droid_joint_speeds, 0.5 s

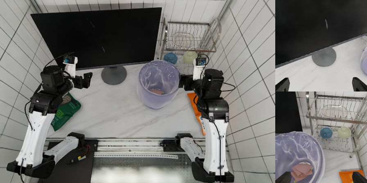R joints 1 54 82 -54 -4 -2, 268 -294 389, 89 7 -44, 8 -100 0, 92. L joints -12 56 77 -47 3 2, 291 235 370, 87 -24 -44, -27 -96 0, 92. Camera -139 -42 955, 48 0 -88, 0 -100 0

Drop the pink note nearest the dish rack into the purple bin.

done
